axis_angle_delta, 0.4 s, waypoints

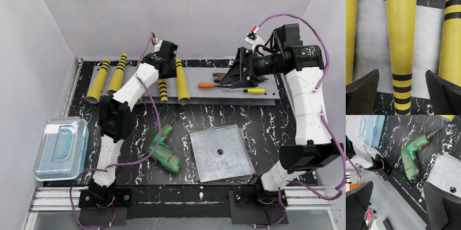R 297 -149 364, 30 78 -55, 36 -62 -69, 72. L 517 88 152, 70 9 -71, 13 -99 -1, 68. Camera -174 33 940, 51 1 -86, 0 -100 -1

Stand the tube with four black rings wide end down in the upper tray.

right position: 0.0 0.1 0.0; rotation: 0.26 -0.20 0.94 0.4; gripper: 7.3
left position: 1.6 0.1 -4.0; rotation: -0.72 0.53 0.44 0.3; gripper: 6.6
